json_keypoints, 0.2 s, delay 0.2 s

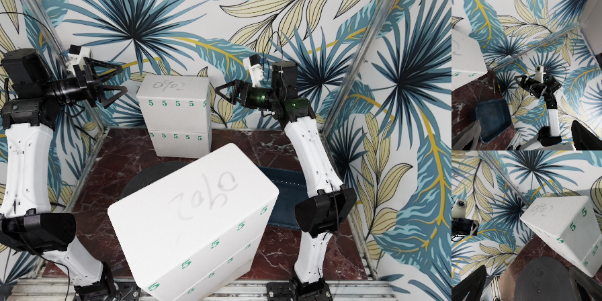R 472 -65 442, 46 87 -20, 62 -47 -63, 94. L 413 215 522, 48 -87 -6, -37 -27 89, 94. Camera -109 -55 877, 63 -1 -78, 0 -100 2
{"right": {"points": [417.5, -169.1, 466.6, 437.1, -38.2, 477.8, 507.3, -92.1, 406.3]}, "left": {"points": [355.2, 320.3, 529.2, 392.1, 200.1, 572.1, 434.4, 230.9, 471.1]}}

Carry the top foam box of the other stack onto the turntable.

{"right": {"points": [448.3, -150.4, 451.5, 474.7, -20.8, 463.6, 545.3, -78.8, 395.9]}, "left": {"points": [398.9, 345.7, 503.1, 440.6, 225.6, 541.6, 490.9, 267.0, 448.3]}}
